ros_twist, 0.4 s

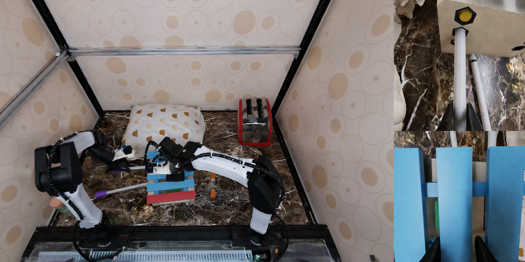R 216 50 148, 19 35 -92, 97 9 24, 41. L 278 264 86, -8 -64 -76, -98 -8 18, 15. Camera -151 -56 866, 64 -1 -76, -1 -100 0

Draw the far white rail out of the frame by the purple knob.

right_twist: {linear: {x: 0.000, y: 0.000, z: 0.000}, angular: {x: 0.00, y: 0.00, z: 0.00}}
right_gripper: {position: 0.041}
left_twist: {linear: {x: -0.007, y: 0.028, z: -0.001}, angular: {x: -0.01, y: 0.00, z: 0.01}}
left_gripper: {position: 0.013}
